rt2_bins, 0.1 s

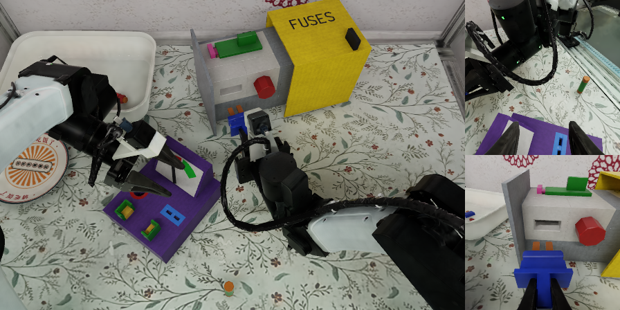R 397 -28 109, 92 33 -21, 34 -94 2, 12. L 272 106 172, -32 -84 -43, -93 36 -1, 48. Camera 15 5 708, 49 -1 -87, -1 -100 0

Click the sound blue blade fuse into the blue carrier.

0 134 131 126 128 128 128 255 128 128 128 128 128 128 124
